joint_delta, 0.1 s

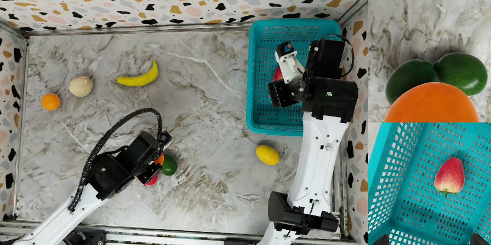R joints -9 139 148 -83 -7 -28, 513 -363 162, 28 7 -96, 34 -94 3, 75. L joints -42 115 97 -65 2 3, 302 25 105, 6 -12 -99, -71 -70 4, 60. Camera 361 -167 854, 7 12 -99, 1 -99 -12

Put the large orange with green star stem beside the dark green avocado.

R480522490591517572501 L498498492517482496490
